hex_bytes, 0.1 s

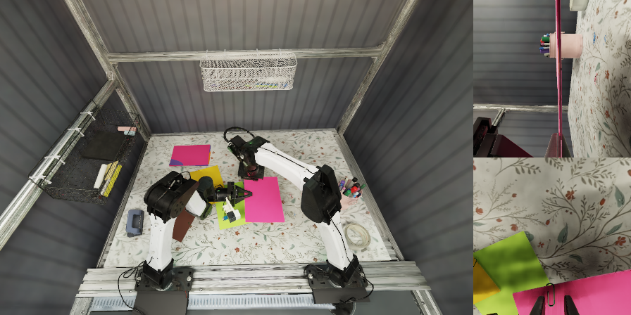R 43 708 442, 4 98 19, 99 -1 -17, 17. L 30 719 368, 100 2 2, -2 100 -5, 0. Camera 821, -2 79 62, 100 3 0

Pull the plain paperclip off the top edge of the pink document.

7FA80381A800800800D0D7FC7FE8027F68017EBFFF
